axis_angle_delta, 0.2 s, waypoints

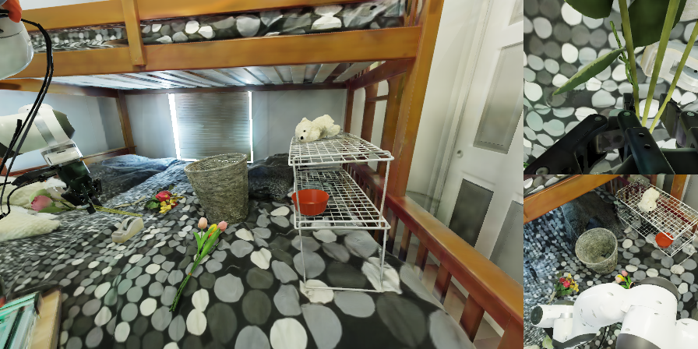R 218 488 157, 21 -17 -96, 65 76 0, 28. Camera 241 -387 476, 61 73 -30, 76 -64 -1

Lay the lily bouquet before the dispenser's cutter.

position: -1.5 0.3 -3.2; rotation: -0.29 -0.34 -0.90 3.7; gripper: 0.0
